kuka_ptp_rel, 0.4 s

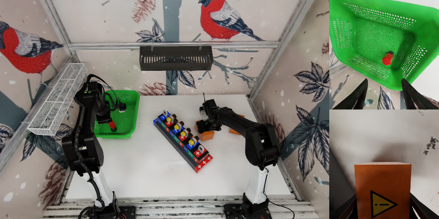R joints 18 115 85 -41 0 2, 427 -176 51, 29 8 -95, 25 -97 -1, 72. L joints 10 110 106 -65 3 86, 441 376 173, 33 3 -94, -91 -24 -33, 66. Camera -111 72 887, 64 -1 -77, -2 -100 0

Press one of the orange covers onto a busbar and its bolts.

R: PTP_REL {A1 1.26, A2 -6.67, A3 7.17, A4 -13.21, A5 0.24, A6 -0.18}
R: GRIP(30.6)
L: PTP_REL {A1 0.00, A2 0.09, A3 0.00, A4 0.00, A5 0.00, A6 0.00}
